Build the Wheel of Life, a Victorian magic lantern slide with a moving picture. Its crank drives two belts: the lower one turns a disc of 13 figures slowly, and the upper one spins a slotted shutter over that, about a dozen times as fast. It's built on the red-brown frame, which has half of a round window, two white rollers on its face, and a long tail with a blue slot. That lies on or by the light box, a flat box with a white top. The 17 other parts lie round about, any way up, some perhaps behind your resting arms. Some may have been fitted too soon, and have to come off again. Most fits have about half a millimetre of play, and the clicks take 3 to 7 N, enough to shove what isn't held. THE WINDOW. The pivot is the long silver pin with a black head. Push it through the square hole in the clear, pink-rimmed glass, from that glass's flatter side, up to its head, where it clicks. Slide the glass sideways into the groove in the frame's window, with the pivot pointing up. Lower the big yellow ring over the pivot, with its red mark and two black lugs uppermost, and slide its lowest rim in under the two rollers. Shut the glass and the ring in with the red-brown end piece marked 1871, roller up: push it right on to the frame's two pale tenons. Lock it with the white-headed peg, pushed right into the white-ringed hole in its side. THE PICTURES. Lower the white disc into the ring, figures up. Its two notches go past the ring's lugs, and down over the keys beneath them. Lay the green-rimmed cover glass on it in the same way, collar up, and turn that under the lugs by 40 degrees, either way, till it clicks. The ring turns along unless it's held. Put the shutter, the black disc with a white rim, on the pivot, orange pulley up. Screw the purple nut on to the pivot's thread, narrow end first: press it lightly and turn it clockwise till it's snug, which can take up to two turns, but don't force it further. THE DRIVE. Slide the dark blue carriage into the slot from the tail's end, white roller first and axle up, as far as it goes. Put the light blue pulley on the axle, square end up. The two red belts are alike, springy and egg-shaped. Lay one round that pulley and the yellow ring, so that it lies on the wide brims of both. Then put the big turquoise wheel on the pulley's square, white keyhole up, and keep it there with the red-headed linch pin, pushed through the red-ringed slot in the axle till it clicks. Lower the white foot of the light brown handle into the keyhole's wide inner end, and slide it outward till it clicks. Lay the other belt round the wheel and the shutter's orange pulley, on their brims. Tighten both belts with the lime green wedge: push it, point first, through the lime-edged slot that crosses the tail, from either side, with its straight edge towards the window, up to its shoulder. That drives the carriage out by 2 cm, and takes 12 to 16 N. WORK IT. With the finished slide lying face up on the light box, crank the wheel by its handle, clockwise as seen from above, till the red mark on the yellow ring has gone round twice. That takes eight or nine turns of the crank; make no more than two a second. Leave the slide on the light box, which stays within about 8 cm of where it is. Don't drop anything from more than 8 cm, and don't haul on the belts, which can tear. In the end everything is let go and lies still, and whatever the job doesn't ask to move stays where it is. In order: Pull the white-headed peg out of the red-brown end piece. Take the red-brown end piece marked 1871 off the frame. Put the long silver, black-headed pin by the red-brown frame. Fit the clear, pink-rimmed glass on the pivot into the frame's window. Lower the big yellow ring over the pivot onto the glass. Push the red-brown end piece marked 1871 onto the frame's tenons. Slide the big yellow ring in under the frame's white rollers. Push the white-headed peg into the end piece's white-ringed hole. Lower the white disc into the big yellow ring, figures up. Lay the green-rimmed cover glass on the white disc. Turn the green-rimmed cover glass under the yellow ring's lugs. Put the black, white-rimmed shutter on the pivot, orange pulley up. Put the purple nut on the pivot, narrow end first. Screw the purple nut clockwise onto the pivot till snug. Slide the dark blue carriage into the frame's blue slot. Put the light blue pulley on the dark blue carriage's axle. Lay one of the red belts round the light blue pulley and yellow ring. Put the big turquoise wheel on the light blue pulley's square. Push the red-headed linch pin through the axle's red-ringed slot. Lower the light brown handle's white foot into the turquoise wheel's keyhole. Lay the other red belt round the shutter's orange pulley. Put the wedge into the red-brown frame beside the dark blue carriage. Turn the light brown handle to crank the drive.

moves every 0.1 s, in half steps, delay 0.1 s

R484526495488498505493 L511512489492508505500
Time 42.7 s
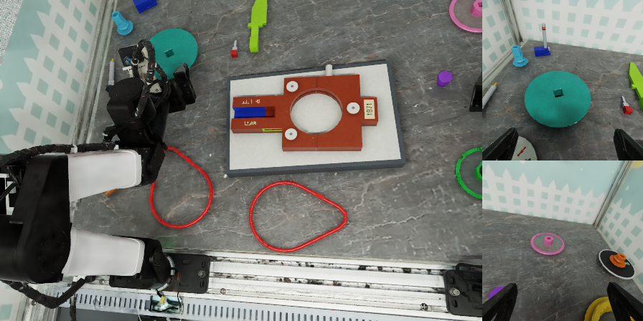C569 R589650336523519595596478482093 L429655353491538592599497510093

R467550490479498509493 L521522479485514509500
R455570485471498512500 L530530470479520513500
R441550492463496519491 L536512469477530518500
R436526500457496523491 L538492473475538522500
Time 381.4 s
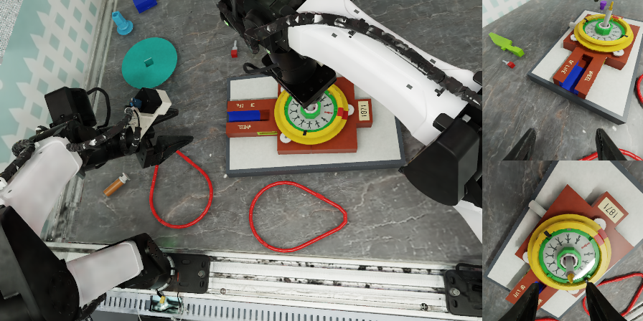C569 R503646330512598513562502422048 L443652321572554544548506413056

R513496487494500496500 L517500483501506482500
R513496487494500496500 L519500481501506484500
R511496487496500496500 L517500481501506486500
R509496487496500496500 L517500481501506486500
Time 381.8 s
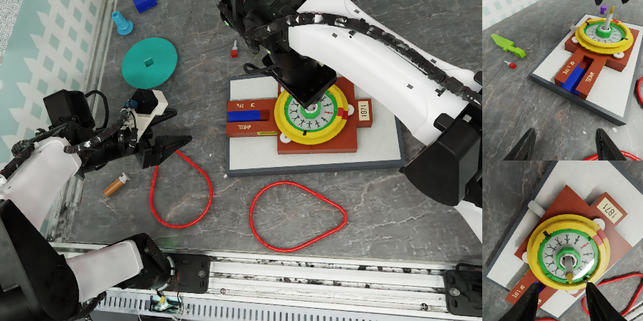C569 R503646330512598512562502422048 L443652321573552544548505413056

R509496487496500496500 L517502481499506486500
R511500489494500494500 L515502483499504488500
R511502489494500494500 L511500489499504492500
R511502489494500494500 L506498494
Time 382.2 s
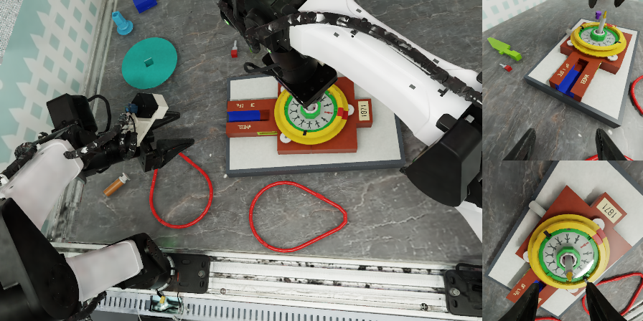C569 R503645330512598513562503422048 L445653319577548542547503412056

R509502487494500494500 L502498498
R509502487494500494500
R511504487494500494500
R513506487493500492500
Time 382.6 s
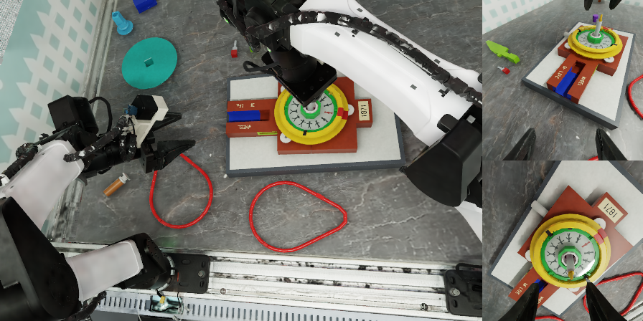C569 R502644330511598514562504422048 L445652318577547542546503411056

R515508487491500493500
R515508487491500493500
R515508487491500493500
R513508485491500493500
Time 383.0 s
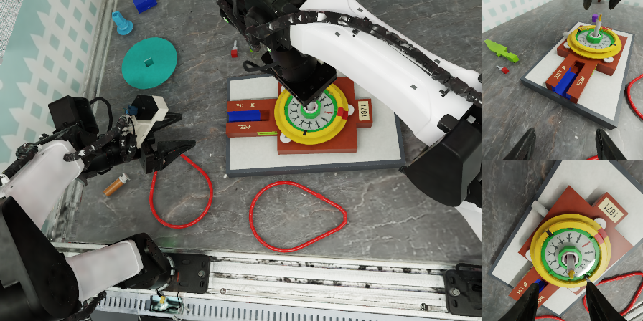C569 R502644330511598514562504422048 L445652318578547542546503411056

R513508485491500493500
R513508485491500493500
R513508485491500493500
R513508485491500493500
R513506485491500493500
R513506485491500493500
R515506485493500492500
R515504485493500492500
R515502485493500492500
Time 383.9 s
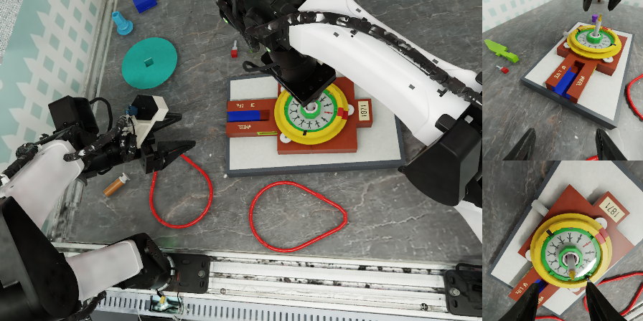C569 R502645330511599513562504422048 L445652318578547542546503411056

R515502485493500492500
R513504487492484495500 L510510495489502515500
R509506489490468495500 L519522487480506527500
R509506487488454497500 L531520486477512540500
R507500489488446501500 L535512488479514548500
R508496493490444505500 L534504494485514549495
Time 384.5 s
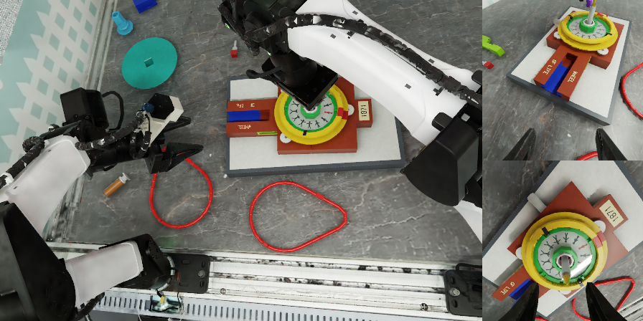C569 R504649327514599507575494434048 L451655316573561530538501407056

R502480502495444510500 L532504494487514549495
R497468510501448516500 L528506494491512547495
R491464515503452520500 L528506496495512546500
R489468515505456520504 L530506498499510548500
